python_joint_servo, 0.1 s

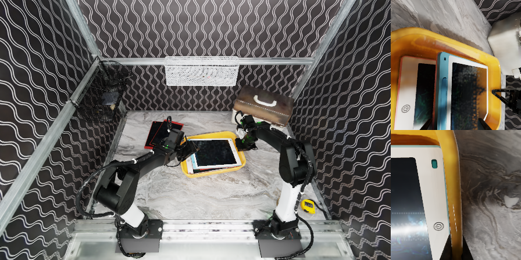R joints 13 114 84 -51 -6 5, 396 -195 57, 14 14 -98, 17 -98 -12, 8. L joints -27 93 54 -9 19 -55, 352 72 110, 43 -57 -70, 18 -71 68, 57. Camera -119 58 882, 62 0 -78, 1 -100 0
right.servo_j([0.222, 1.985, 1.469, -0.883, -0.103, 0.079])
right.gripper.move(0.008)
left.servo_j([-0.469, 1.616, 0.945, -0.152, 0.331, -0.953])
left.gripper.move(0.057)

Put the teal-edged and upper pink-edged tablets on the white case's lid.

right.servo_j([0.226, 1.989, 1.449, -0.829, -0.176, 0.114])
right.gripper.move(0.000)
left.servo_j([-0.436, 1.568, 0.825, 0.181, 0.425, -1.072])
left.gripper.move(0.048)
